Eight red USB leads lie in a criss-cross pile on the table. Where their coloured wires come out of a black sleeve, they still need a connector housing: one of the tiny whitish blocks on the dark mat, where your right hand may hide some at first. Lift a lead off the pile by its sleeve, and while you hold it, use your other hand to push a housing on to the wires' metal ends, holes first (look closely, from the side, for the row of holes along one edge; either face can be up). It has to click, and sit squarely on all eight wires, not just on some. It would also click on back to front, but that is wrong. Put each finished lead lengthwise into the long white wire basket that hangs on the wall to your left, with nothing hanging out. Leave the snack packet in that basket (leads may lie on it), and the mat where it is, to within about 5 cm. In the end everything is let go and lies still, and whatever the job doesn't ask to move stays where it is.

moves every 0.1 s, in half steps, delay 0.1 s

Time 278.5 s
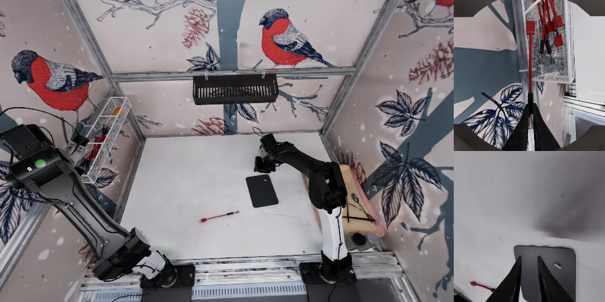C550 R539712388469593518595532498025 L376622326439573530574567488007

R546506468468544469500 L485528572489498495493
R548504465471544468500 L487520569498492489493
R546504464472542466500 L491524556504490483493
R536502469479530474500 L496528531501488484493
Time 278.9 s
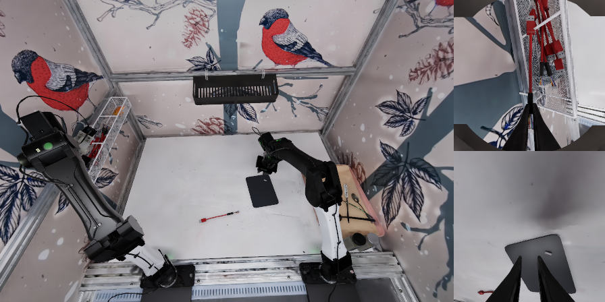C550 R544713386483598511595520474025 L373624338441574531574565484007

R531508473484524477500 L502540526506490477493
R527512475487518479500 L505542528508490474493
R525514481489516480500 L504542534512492472493
R520512485490512483500 L501540530510494475493
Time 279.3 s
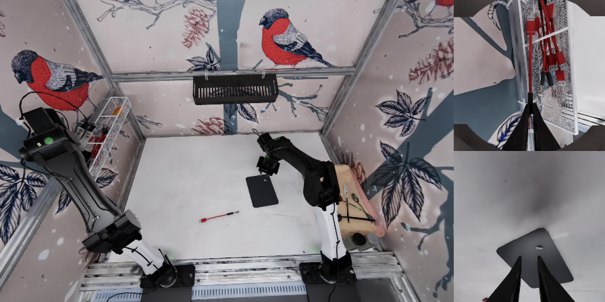C550 R547713384492599506591510461025 L373626343444576532578561490007

R516512487492508487500 L502540526510494475493
R511510491495504489500 L504536522509496477493
R510510492497502491500 L501538523509496477493
R510514492497500491500 L497540522509496477493
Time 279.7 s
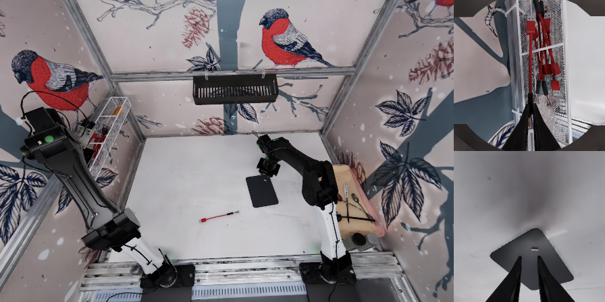C550 R548715383495600503590506456025 L374628346450579537583556494007

R508518491497500491500 L494542520506494477493
R508522491497498491500 L492542519505494479493
R510524490494498491500 L492542519505496479493
R508520488494498491500 L493538514502496482493
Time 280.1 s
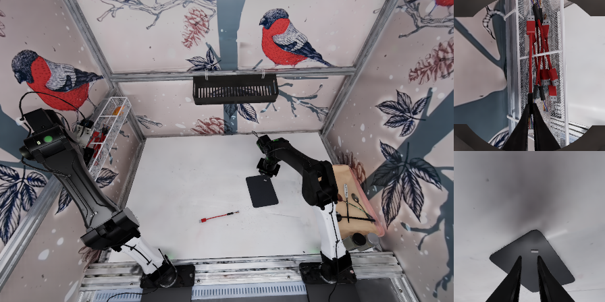C550 R548717383495600503589506455025 L374630348455580540586551497007

R510516490496498492500 L493534510500496486493
R508510491496498492500 L494530508499496487493
R508508491497498493500 L494532508498496489493
R508506491497498493500 L494530508498496489493
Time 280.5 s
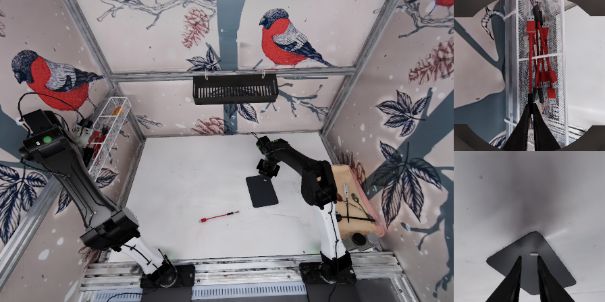C550 R548718383496600503589505455025 L374631348457580541587548498007

R508506491497496493500 L494530505497498491493
R506504492497498493500 L495524504498498492493
R506504492497498493500 L496516502497498493493
R503504492496498495500 L498508503
